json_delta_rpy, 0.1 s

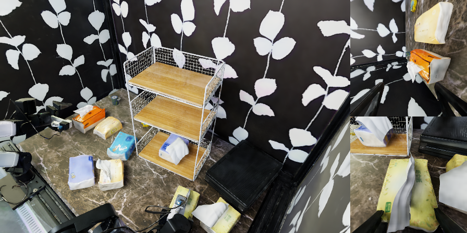R 293 -302 30, 79 27 -55, 29 -96 -5, 69. L 286 396 147, 93 5 -37, -37 -2 -93, 95. Camera 7 -513 800, 59 49 -64, 64 -77 0

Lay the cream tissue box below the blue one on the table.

{"right": {"position": {"x": 0.1, "y": 0.1, "z": -4.8}, "rotation": {"roll": 0.0, "pitch": 0.0, "yaw": 0.2}, "grip": 0.30}}
